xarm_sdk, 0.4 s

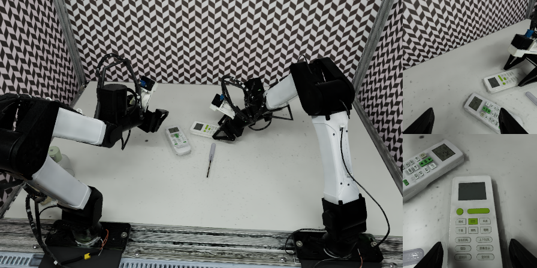R 418 -16 21, 19 73 -65, 96 -26 -2, 70. L 346 180 159, 84 -45 -31, -51 -85 -14, 70. Camera -393 4 707, 75 4 -66, 5 -100 0
right.set_servo_cartesian([417.8, -15.8, 21.4, -178.4, -49.2, 73.5])
right.set_gripper_position(636)
left.set_servo_cartesian([346.3, 180.3, 158.5, -155.3, -69.9, -54.1])
left.set_gripper_position(639)

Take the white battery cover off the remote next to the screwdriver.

right.set_servo_cartesian([418.7, -11.7, 17.3, -177.9, -49.1, 73.3])
left.set_servo_cartesian([346.3, 180.3, 158.5, -155.5, -69.9, -53.9])
left.set_gripper_position(637)
